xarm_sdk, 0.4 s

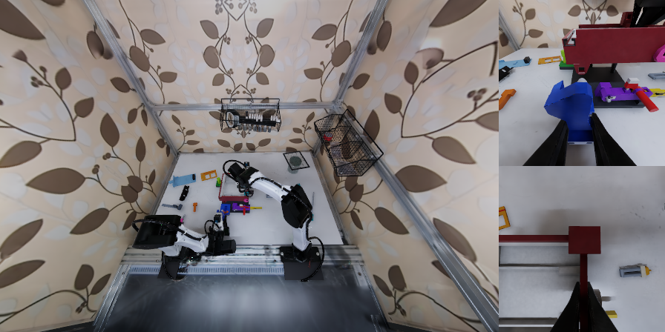R 351 -33 140, 50 -4 -87, -3 -100 2, 8. L 170 107 65, 96 -3 -26, -3 -100 0, 30. Camera -140 -64 896, 64 2 -77, 1 -100 -2
right.set_servo_cartesian([351.2, -33.3, 139.7, 178.6, -29.9, -1.3])
right.set_gripper_position(72)
left.set_servo_cartesian([170.5, 107.4, 64.7, 179.4, -74.7, -1.0])
left.set_gripper_position(274)

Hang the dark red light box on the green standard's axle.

right.set_servo_cartesian([353.3, -36.6, 145.3, 178.8, -33.4, -4.1])
right.set_gripper_position(0)
left.set_servo_cartesian([170.5, 107.5, 64.6, 179.8, -74.7, -1.4])
left.set_gripper_position(0)
